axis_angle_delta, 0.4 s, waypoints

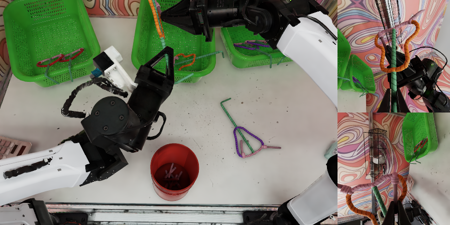R 386 1 340, 20 93 -30, 6 -32 -95, 4. L 298 4 323, 90 -38 19, -28 -19 94, 7. Camera -16 15 690, 45 -3 -89, -1 -100 3

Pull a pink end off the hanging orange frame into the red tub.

right position: -2.9 -0.7 1.5; rotation: 0.38 0.37 0.85 2.5; gripper: 0.1
left position: 0.5 0.9 -0.3; rotation: -0.04 0.35 0.94 2.5; gripper: 0.5
